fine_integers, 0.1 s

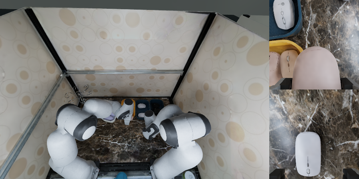R 302 -244 86, -8 -17 -98, 94 -34 -2, 75. L 414 -30 134, 4 2 -100, -99 15 -4, 57. Camera -91 -49 1128, 66 -4 -75, -3 -100 3
30195,-24441,8586,24837,17465,-2483,7510,41363,-3036,13441,-20224,23413,-210,5735

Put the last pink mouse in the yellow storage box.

28305,-23652,8650,24728,17262,-2486,7646,46033,-3675,12033,-20879,23480,-28,1639
